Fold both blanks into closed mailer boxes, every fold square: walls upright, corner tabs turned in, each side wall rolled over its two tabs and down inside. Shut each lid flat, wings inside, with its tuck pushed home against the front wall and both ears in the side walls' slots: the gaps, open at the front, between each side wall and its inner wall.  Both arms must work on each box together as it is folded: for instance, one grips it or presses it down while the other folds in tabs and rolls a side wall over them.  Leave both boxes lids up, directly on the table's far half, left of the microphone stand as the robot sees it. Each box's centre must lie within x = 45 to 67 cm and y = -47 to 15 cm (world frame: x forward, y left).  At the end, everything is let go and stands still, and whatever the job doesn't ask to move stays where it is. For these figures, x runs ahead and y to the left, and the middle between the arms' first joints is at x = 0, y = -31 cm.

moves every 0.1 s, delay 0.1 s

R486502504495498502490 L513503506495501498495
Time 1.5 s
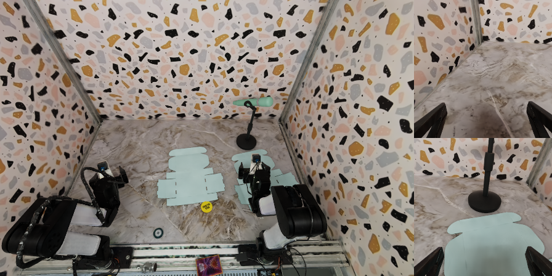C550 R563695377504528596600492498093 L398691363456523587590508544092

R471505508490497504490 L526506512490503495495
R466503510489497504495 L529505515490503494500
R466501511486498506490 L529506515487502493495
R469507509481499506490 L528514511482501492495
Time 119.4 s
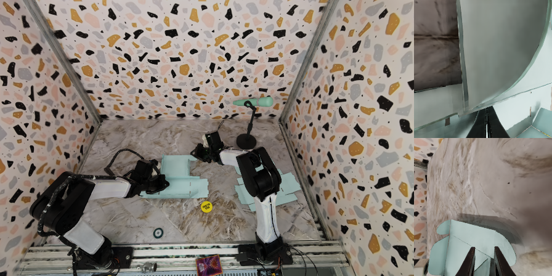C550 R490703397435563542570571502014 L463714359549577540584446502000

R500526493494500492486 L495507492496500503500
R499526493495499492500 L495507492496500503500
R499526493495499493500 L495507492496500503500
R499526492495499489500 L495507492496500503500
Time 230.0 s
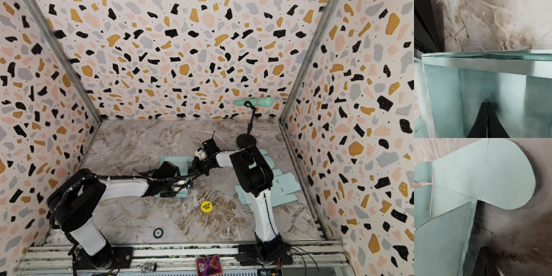C550 R483715376424565502565576497000 L472714357522587545501546411000

R495483524504502499500 L492511492496500504500
R499476525503502499500 L492511492496500504500
R499471525503502499500 L492511492496500504500
R500469524504501500500 L492510491496500503500
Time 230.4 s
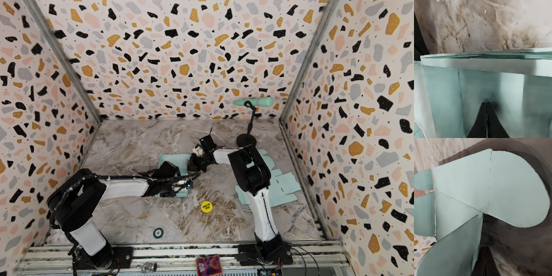C550 R481711381424565503565576497000 L472714357522586546501547412000

R501466514503501499500 L492510491495500503500
R502462505503501500500 L493510491495500503500
R501458500503500500500 L493510490495500503500
R501450499504500500500 L493510491495500503500
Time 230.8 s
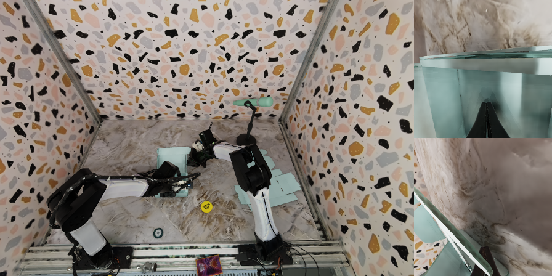C550 R481707382425566502566575495000 L471714357521586546501547412000

R499442493506500501500 L493510491495500503500
R499438487507500502500 L493510491495500503500
R499441483507501502500 L493510491495500503500
R498449478506500502500 L493510491495500503500
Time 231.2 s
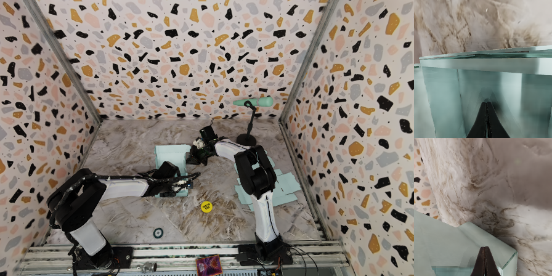C550 R482696380425566504566575496000 L471714357521586546501547412000

R498469480504500501500 L493510490495500503500
R499484485503500500500 L493510490495500503500
R500489487 L493510490495500503500
R500486488504501501500 L493510490495500503500
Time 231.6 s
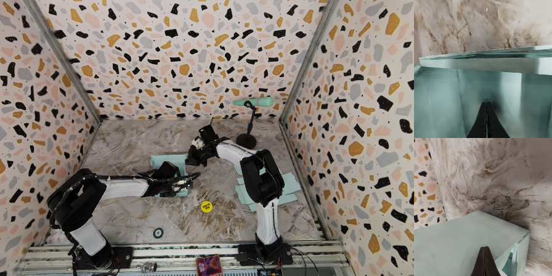C550 R482693373425566502566575496000 L471714357521586546501547412000

R499483490506501501500 L493510490495500503500
R499481494507501502500 L493510490495500503500
R498481497508502502500 L493510490495500503500
R499482498507502502500 L493510490495500503500
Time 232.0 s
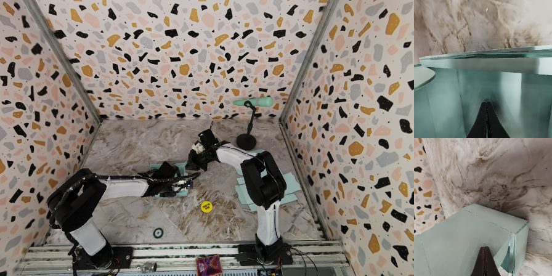C550 R482694369425566501566575495000 L471714357521586546501547412000

R499482500507502502500 L493510490495500503500
R499482503507501502500 L493510490495500503500
R505486514507501502500 L493510490495500503500
R511490524507501501500 L493510490495500503500
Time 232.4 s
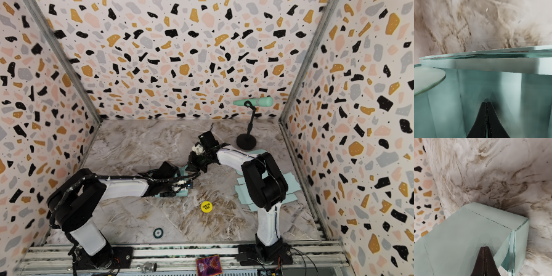C550 R482694368425566502566575495000 L471714357521586546501547412000

R513493529507501501500 L493496490495500503500
R515496533506500501500 L494482489495500503500
R510496523504499501500 L495472489495500503500
R505494512503498501500 L497462491497500501500
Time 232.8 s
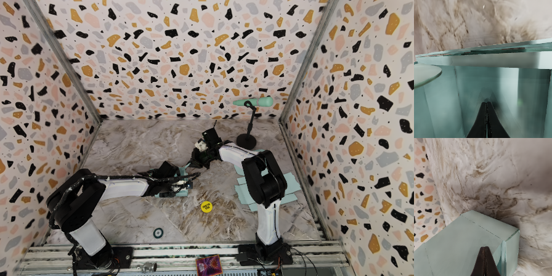C550 R486695375425566505566575496000 L469714355517589542500542409000

R501491505503498501500 L502450493
R499489504504498501500 L509436495505501495500
R499489505504499501500 L513436499507501493500
R499489505503499501500 L512437494507500494514
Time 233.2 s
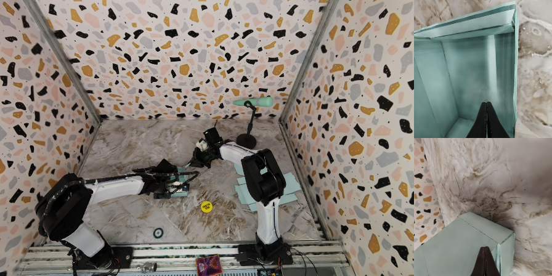C550 R486696375425566504566575497000 L466705350514592537498538407000

R499490505503499501500 L508440489505499496508
R500492504 L506446490505499496505
R501496502 L504443489506498497508
R502498500 L500442487505497498511
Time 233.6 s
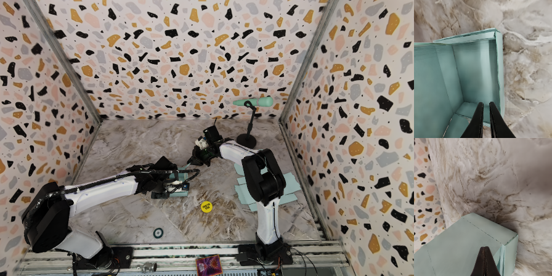C550 R486694376424565505565576499000 L466696344512593535497536407011

R502498500 L501446489505497498506
R501498501 L499441495504497499511
R501498501 L497438500503496500511
R500498500 L498444503504497500506
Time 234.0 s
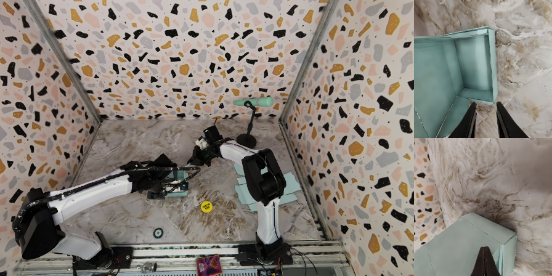C550 R486694376425565505566576499000 L465684340508594533498534406028

R500498500 L497446506502497501511
R500498500 L493450507500497504510
R500498500 L495452508500497503505
R500498500 L495460519501498501509
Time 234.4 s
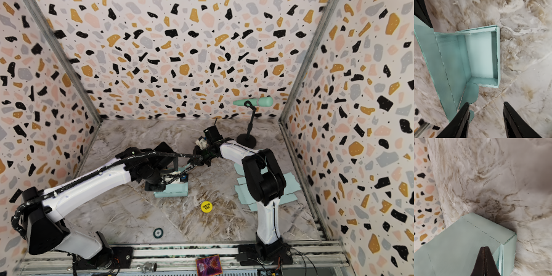C550 R486694376425565505566576499000 L465672342503595531499531405038

L494471525500498501509
L497478530499499501505
L501480525
L503480520502503497510
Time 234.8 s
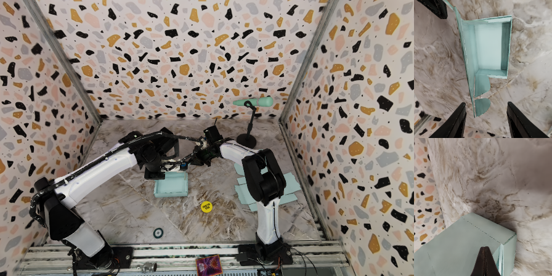C550 R486694376425565505566576499000 L462669350495597526502526403046

L504479516502503496509
L506479516503503495505
L507481515503502495500
L506482513503502496500
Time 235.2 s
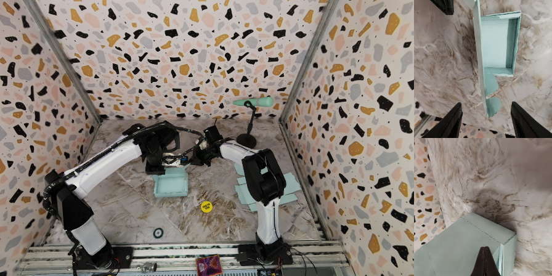C550 R486694376425565505565576499000 L462669354494597523501523403056

L506481513504502495500
L506480514504502495500
L506480514504502495500
L507480512505502495500
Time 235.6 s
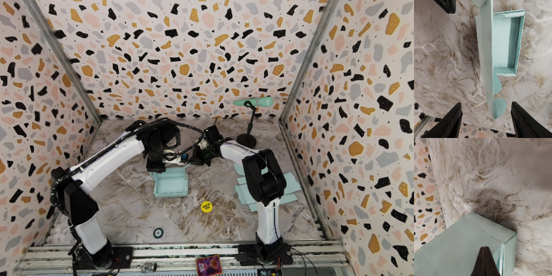C550 R486693377424565505565576499000 L462669357493598521501521402056

L506482508505502495500
L506482505505502495500
L506481505505502494500
L506481506506502494500
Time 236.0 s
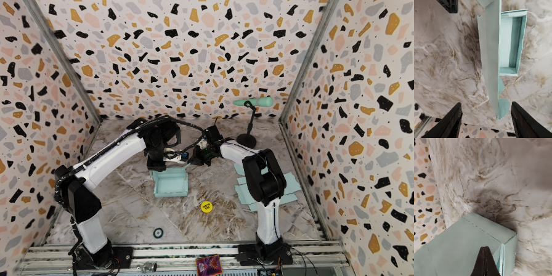C550 R486693377424565505565576499000 L462669358493598520501520402056

L506481506506502494500
L505483505506502495500
L504486504505501496500
L503489502504500497500
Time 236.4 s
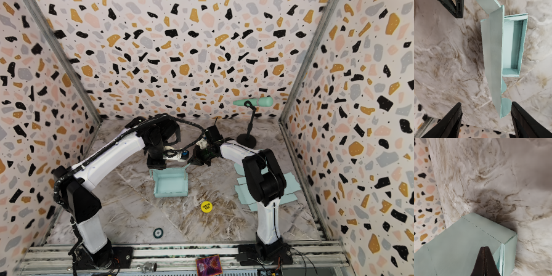C550 R486693377424565505565576499000 L463667359496597522500522402056

L502491501503500497500
L501493500502500498500
L500496500
hold
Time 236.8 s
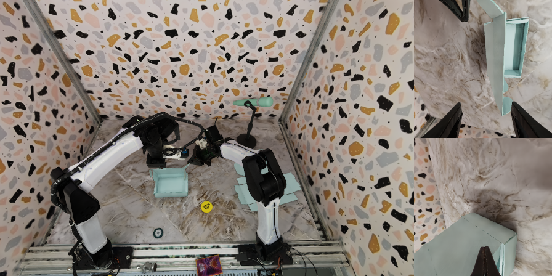C550 R486693377424565505565576499000 L463664359498597524500524403056

hold
hold
L501501492505498500500
L503501483511496501500
L502509478515494501494
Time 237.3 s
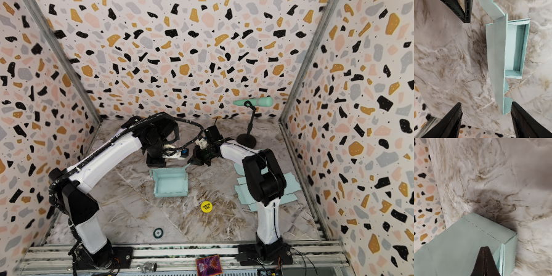C550 R486693377424565505565576499000 L463664357499596527501527404056

L504515480518493502494
L501528502514493501492
L500535519510493501495
L500529525506494501500
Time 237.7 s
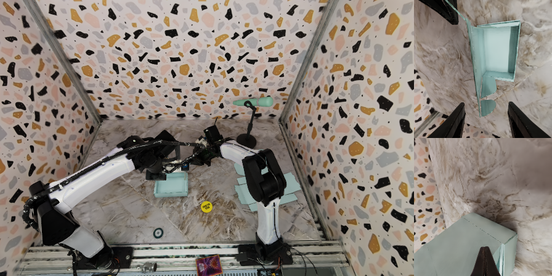C550 R486693377424565505565576499000 L464670350498592538502538408046

L500522521505495501494
L501520516503497502494
L500520510501498503500
L498518507500498504500
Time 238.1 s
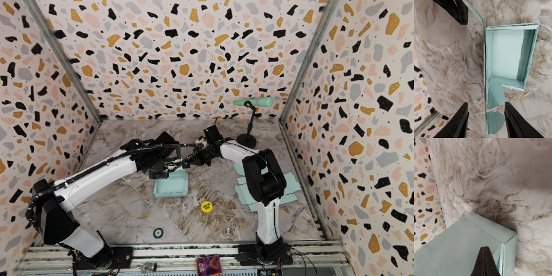C550 R486693377424565505565576499000 L465673355500591542506542410041

L497516505499498504486
L497516504499498505486
L496516503499498505493
L496516503499499505500
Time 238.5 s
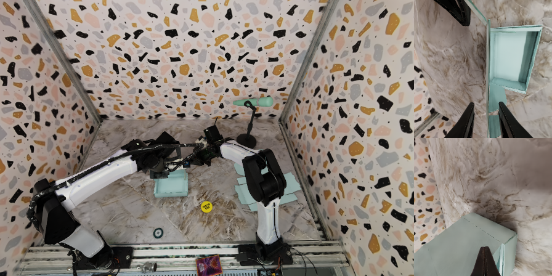C550 R486693377424565505565576499000 L465673356499590543506543410027

L496513502499499504500
L498507501
L499502501500499501486
L499500501500499500486
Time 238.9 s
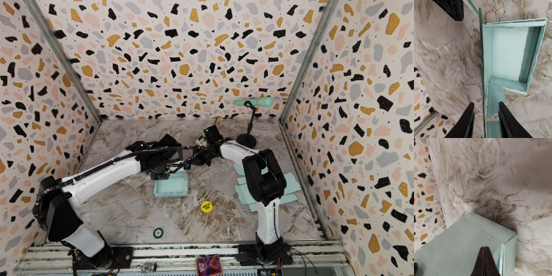C550 R486693377424565505565576499000 L464677356496591542505542409021

L499500500500500500493
hold
hold
hold
L500500499500500500487
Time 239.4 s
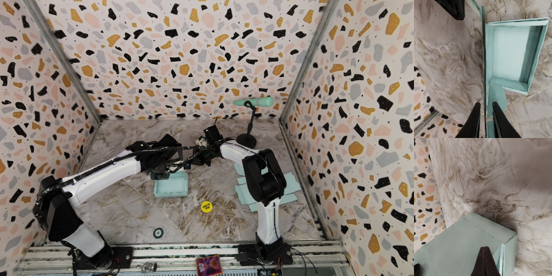C550 R486693377424565505565576499000 L464677356496591542505542410014

L500500499500500500487
hold
hold
hold
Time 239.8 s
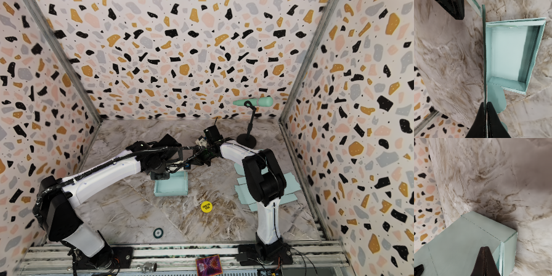C550 R486693377424565505565576499000 L464677356496591542505542410001

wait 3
L501499496502500500500
L501498492504500500500
L500499489506500500500
L500500487508500500500
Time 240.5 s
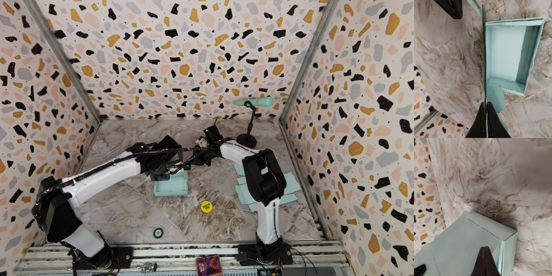C550 R486693377424565505565576499000 L464678354495590543505544410001

L500501489509499500500
L500500492509499500500
L501498496508499500500
L501498498507499499500
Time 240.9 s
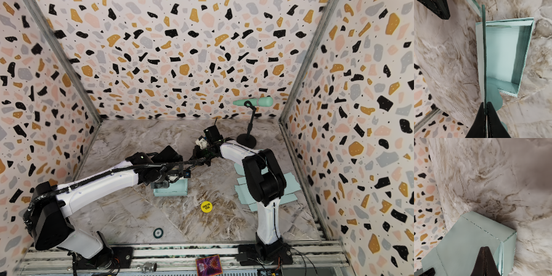C550 R486693377424565505565576499000 L464681350495587548504549413001

L500498498507499499500
L500500497506499499500
L501500496506499499500
L501498498505499499500
